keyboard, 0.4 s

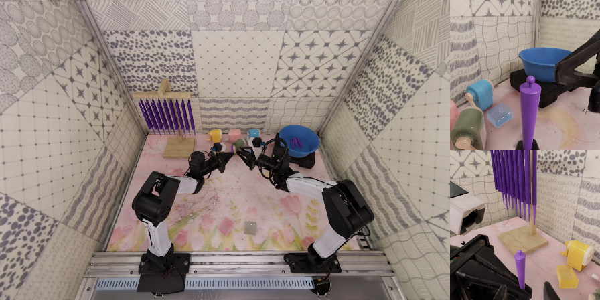R 71 642 521, -84 5 54, 54 1 84, 27. L 30 692 539, 83 2 56, 56 -2 -83, 4. Camera 881, 0 77 63, 100 0 0

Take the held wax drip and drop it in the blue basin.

L> d1 s1 x4
